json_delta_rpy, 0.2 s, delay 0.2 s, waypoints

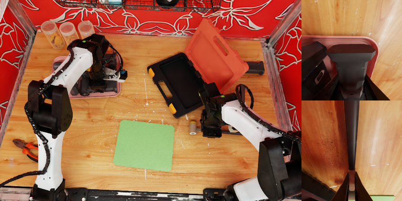R 248 -235 25, -2 -3 -100, -100 7 2, 13. L 440 193 26, -2 0 -100, -100 -8 2, 49. Camera -2 -4 852, 41 -1 -91, 0 -100 2

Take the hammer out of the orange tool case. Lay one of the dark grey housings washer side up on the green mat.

{"right": {"position": {"x": 0.5, "y": 0.3, "z": 0.3}, "rotation": {"roll": -0.5, "pitch": -0.5, "yaw": 0.1}, "grip": 0.38}, "left": {"position": {"x": 0.1, "y": 0.0, "z": 2.9}, "rotation": {"roll": 0.1, "pitch": -0.2, "yaw": 0.3}, "grip": 0.08}}
